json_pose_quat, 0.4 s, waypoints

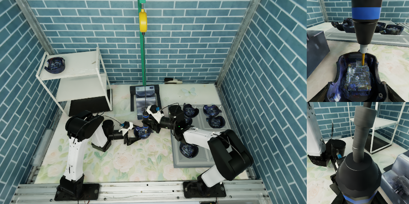R 307 -21 179, 35 90 -25, 93 -37 -2, 32. L 307 27 30, 17 -97 -17, -98 -18 0, 76. Camera -148 -47 896, 62 -2 -78, -2 -100 1
{"right": {"position": [0.307, -0.021, 0.179], "rotation": [0.348, -0.659, -0.439, -0.501], "gripper": 0.032}, "left": {"position": [0.307, 0.027, 0.030], "rotation": [0.415, 0.587, -0.489, 0.494], "gripper": 0.076}}

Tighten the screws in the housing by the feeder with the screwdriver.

{"right": {"position": [0.302, -0.020, 0.189], "rotation": [0.338, -0.644, -0.441, -0.525], "gripper": 0.020}, "left": {"position": [0.308, 0.027, 0.030], "rotation": [0.413, 0.586, -0.490, 0.496], "gripper": 0.064}}
